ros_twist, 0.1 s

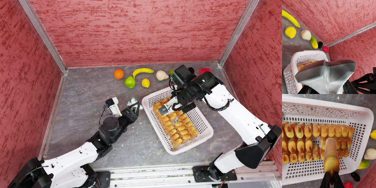R 259 -126 233, 22 16 -96, 85 44 27, 5. L 277 63 223, 82 -56 -8, -21 -43 88, 41. Camera -107 44 890, 56 -1 -83, -5 -100 -2

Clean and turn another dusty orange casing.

right_twist: {linear: {x: 0.040, y: 0.095, z: 0.014}, angular: {x: 0.22, y: -0.39, z: 0.27}}
right_gripper: {position: 0.000}
left_twist: {linear: {x: 0.000, y: 0.000, z: 0.000}, angular: {x: 0.00, y: 0.00, z: 0.00}}
left_gripper: {position: 0.030}
